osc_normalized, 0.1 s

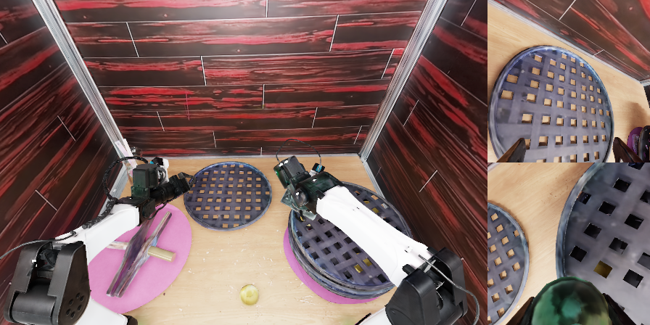R 347 -183 191, 51 -17 -84, -51 -85 -14, 59. L 446 206 166, 77 -39 -51, 1 -79 62, 76. Camera -75 -27 796, 70 3 -71, 2 -100 -3

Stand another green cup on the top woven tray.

[-0.014, -0.022, -0.063, -0.030, 0.002, -0.002, -0.20, 0.036, 0.081, -0.046, 0.106, 0.123, -0.010, -0.63]
